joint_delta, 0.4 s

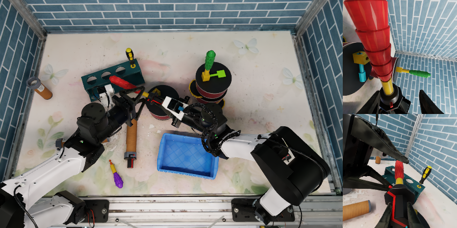R joints 38 103 37 64 -23 -18, 327 30 165, 49 87 -3, 84 -46 29, 20. L joints -28 76 29 35 12 -93, 338 86 186, 74 -64 -20, 21 -6 98, 56. Camera 10 -12 845, 37 1 -93, 0 -100 -1

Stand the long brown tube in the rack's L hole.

R500500500500500500488 L514403491394511504501
